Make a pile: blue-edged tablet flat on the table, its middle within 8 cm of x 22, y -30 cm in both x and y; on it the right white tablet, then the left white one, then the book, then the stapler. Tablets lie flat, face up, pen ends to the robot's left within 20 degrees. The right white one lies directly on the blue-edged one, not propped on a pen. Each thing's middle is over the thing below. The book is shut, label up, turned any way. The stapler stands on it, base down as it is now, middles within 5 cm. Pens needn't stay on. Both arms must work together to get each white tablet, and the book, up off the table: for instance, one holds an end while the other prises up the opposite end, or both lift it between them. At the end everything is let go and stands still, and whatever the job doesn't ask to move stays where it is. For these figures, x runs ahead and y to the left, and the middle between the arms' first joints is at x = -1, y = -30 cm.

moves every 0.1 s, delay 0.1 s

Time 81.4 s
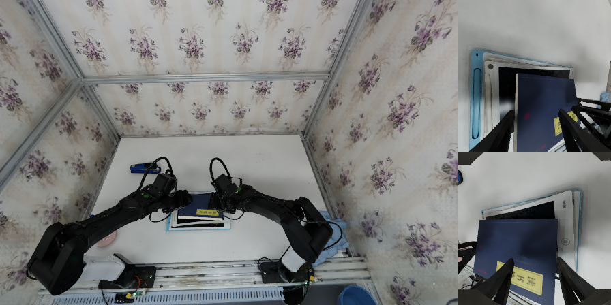C551 R487709342461589525591541497064 L454706346539584538587453513063

R468469520512496516500 L519491505503504491500
R467473522512494516500 L518497506503502491500
R466479523511493516500 L517503507504501491500
R465485525511492517500 L516509507503501491500
R465487525511492517500 L516511508503500491500
R464488524511492518500 L516509509503499492500
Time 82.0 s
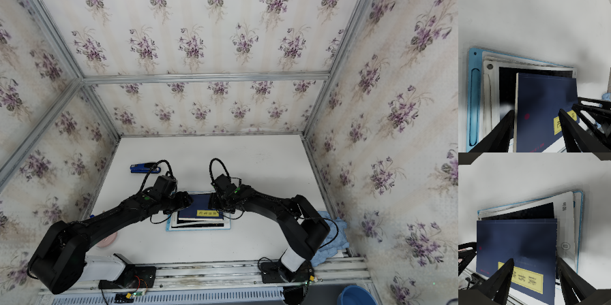C551 R486712343462589525592540498064 L453708346540583539587453513063

R465486520510492518500 L517505509504500491500
R466486516510492518500 L518500510504500491500
R487490509507494515500 L504500506502506493500
R508498503503496511500 L489502503499512496500
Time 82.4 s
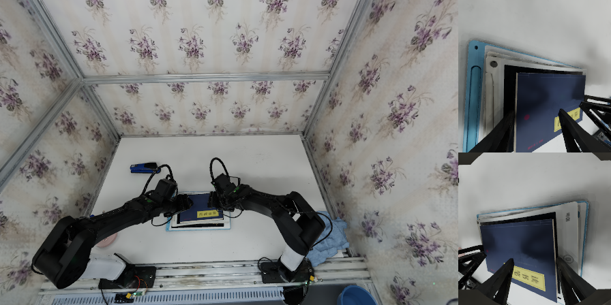C551 R485714347460588527591541501064 L452714346538584539587453516063

R518497501502496510500 L481502500498512496500
R527497501502497506500 L474502497498509499500
R528491502502498502500 L474498494498506502500
R525485503 L476494490497504503500
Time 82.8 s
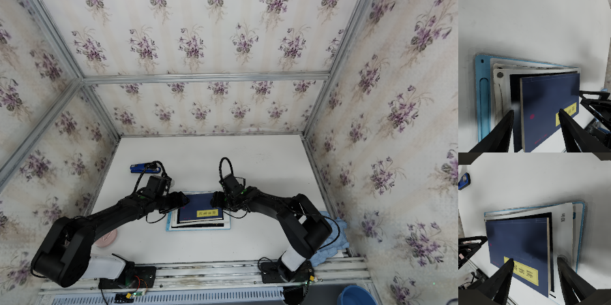C551 R489714347451584526587550503064 L448712348547580536585447508063

R521478501503499498500 L479487494496499504500
R520474498503500496500 L481481500494493505500
R525469498505501494507 L476475512493486506500
R531466499506502492507 L470473520491479507500
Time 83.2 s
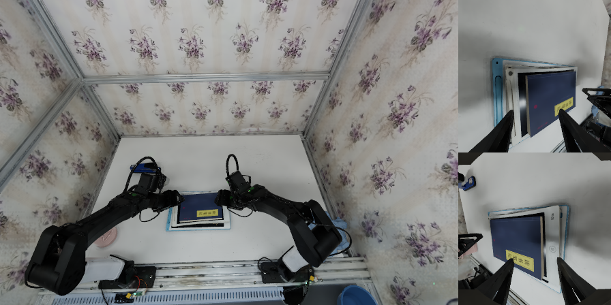C551 R493708346451583526587550505065 L444706348548580536584447508063

R541470498507503489510 L459478528488472509506
R547475497508504486506 L452485531485468510506
R552483496508504484508 L447496532482465510506
R554486495508504483505 L445503531481464510500
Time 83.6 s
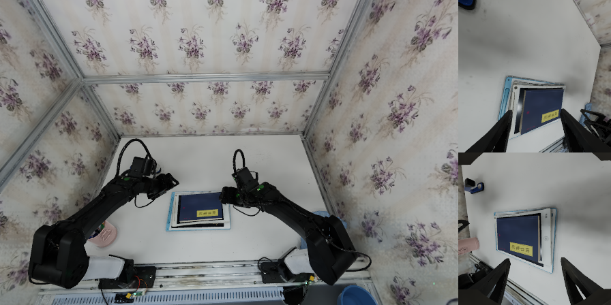C551 R501697344455584531589545507077 L436694360538582542581448527069

R555490495508504483507 L445507530482463510500
R556494494507504483505 L445507531482463511500
R557499493507504482507 L444509532483463511500
R557504491506504482500 L443511532483463511500
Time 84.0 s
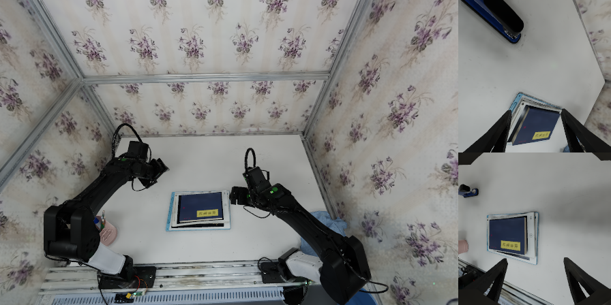C551 R514691343465585540593535508085 L423692374522588542569456557070

R557507489506504482500 L442515530483463510505
R556507490506504482500 L442517528482462510505
R555507490506504482500 L444520526482462510500
R554507491506504482500 L444523524482462511500
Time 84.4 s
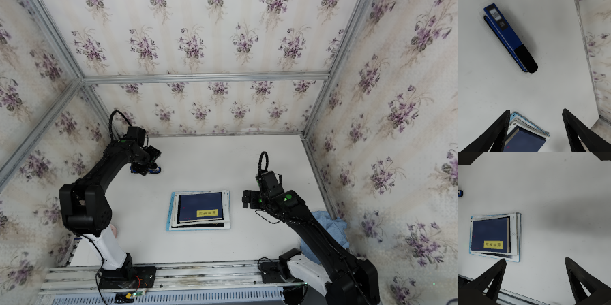C551 R526690341475585546597525507089 L412692387508592538551463578075

R550509491506503482500 L447527518482464511500
R547509491505503483500 L449530513481465510500
R540509493504502485500 L455531504482469510500
R535508494504502486500 L460531498482473509500
